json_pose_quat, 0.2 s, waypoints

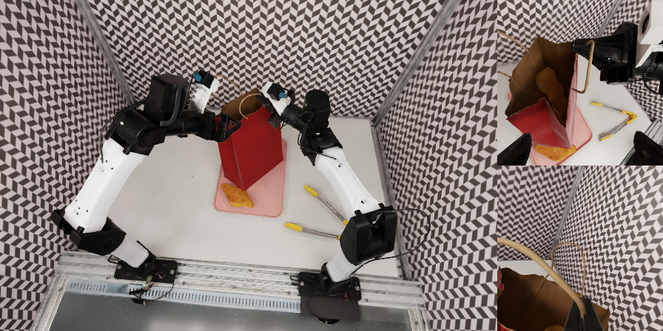R 437 -32 410, 56 83 -1, 77 -51 39, 3. L 320 56 434, 57 -62 -54, -53 -78 34, 92. Camera -130 -41 975, 51 3 -86, 8 -100 1
{"right": {"position": [0.437, -0.032, 0.410], "rotation": [0.199, -0.548, -0.455, -0.673], "gripper": 0.003}, "left": {"position": [0.320, 0.056, 0.434], "rotation": [0.279, 0.859, -0.180, 0.389], "gripper": 0.092}}

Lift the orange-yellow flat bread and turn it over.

{"right": {"position": [0.449, -0.078, 0.412], "rotation": [0.157, -0.562, -0.428, -0.690]}, "left": {"position": [0.314, 0.060, 0.401], "rotation": [0.226, 0.885, -0.104, 0.393], "gripper": 0.094}}
